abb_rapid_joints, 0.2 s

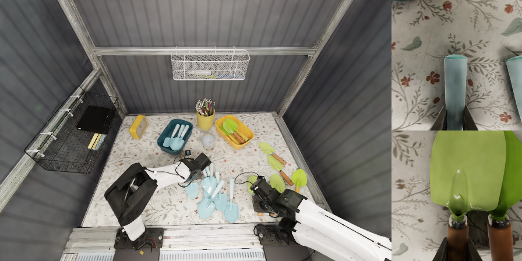R joints 39 49 21 -51 11 42, 122 -239 23, 25 -1 -97, -5 -100 0, 23. L joints -47 103 58 -31 -20 -53, 282 90 19, 40 7 -91, 14 -99 -1, 20. Camera -49 60 799, 63 -1 -78, -2 -100 -1
T_ROB_R: MoveAbsJ [39.1,49.1,21.1,-51.0,10.8,42.4], vmax, fine, tool0;
T_ROB_R: g_MoveTo 22.5;
T_ROB_L: MoveAbsJ [-46.6,102.9,57.6,-30.7,-19.9,-52.6], vmax, fine, tool0;
T_ROB_L: g_MoveTo 19.5;

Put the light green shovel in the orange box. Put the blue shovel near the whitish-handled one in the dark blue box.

T_ROB_R: MoveAbsJ [38.7,47.6,31.2,-62.7,10.6,41.8], vmax, fine, tool0;
T_ROB_R: g_MoveTo 0.0;
T_ROB_L: MoveAbsJ [-46.6,99.0,62.2,-39.1,-20.0,-52.4], vmax, fine, tool0;
T_ROB_L: g_MoveTo 0.0;
